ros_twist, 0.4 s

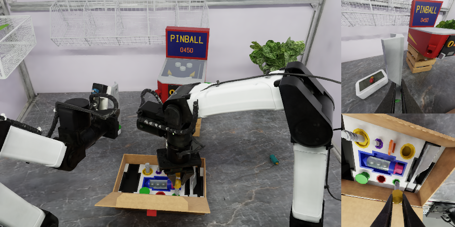R 157 -15 91, 0 2 -100, 12 -99 -2, 20. L 351 159 178, 91 -37 -18, -38 -92 -1, 8. Camera -357 22 678, 81 -3 -58, -4 -100 0

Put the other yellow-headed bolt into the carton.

right_twist: {linear: {x: -0.010, y: 0.003, z: -0.014}, angular: {x: -0.04, y: 0.03, z: 0.02}}
right_gripper: {position: 0.009}
left_twist: {linear: {x: 0.000, y: 0.000, z: 0.000}, angular: {x: 0.00, y: 0.00, z: 0.00}}
left_gripper: {position: 0.000}
